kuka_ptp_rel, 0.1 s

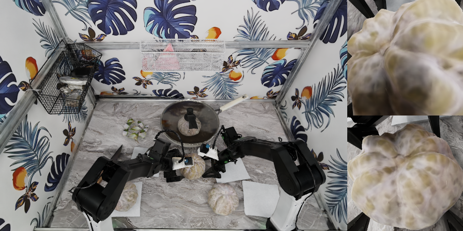R joints 16 106 57 -28 -47 -56, 299 -93 40, -4 74 -67, 97 -13 -20, 92. L joints -34 105 52 0 26 55, 311 11 33, 21 -66 -72, -96 1 -29, 93. Camera -99 67 864, 66 -4 -75, -7 -100 -1

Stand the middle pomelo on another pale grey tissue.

R: PTP_REL {A1 -0.22, A2 -1.09, A3 0.90, A4 -2.57, A5 0.69, A6 0.57}
R: GRIP(88.6)
L: PTP_REL {A1 0.30, A2 -0.84, A3 0.75, A4 -2.45, A5 -0.44, A6 0.14}
L: GRIP(88.8)
